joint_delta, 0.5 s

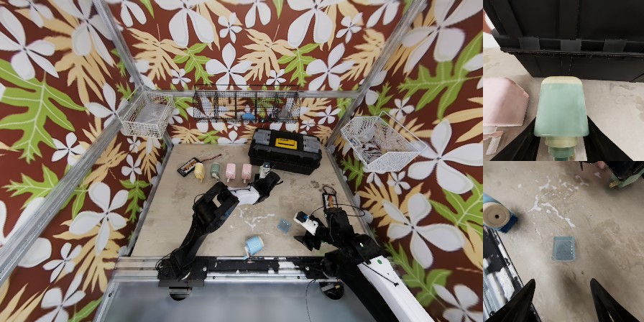R joints 14 28 22 -52 -24 -33, 134 -197 85, 35 51 -79, 82 -57 0, 77. L joints -50 128 82 8 -34 -25, 434 -68 58, 84 -14 -53, -17 -99 1, 54. Camera -44 63 795, 63 0 -78, 0 -100 0

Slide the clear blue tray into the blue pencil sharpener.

R500500500500500500499 L505513509477497491459
